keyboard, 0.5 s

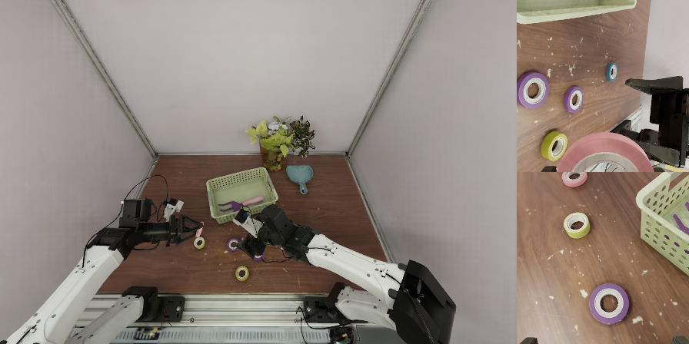R -62 650 256, -74 62 26, 41 11 91, 76. L -222 607 263, 83 49 28, 49 -87 7, 53. Camera 794, -1 76 65, 100 2 0

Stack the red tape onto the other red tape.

R> a27 f45 w4 k7 e3 l21 L> a76 f47 w21 i2 q2 j27 x14
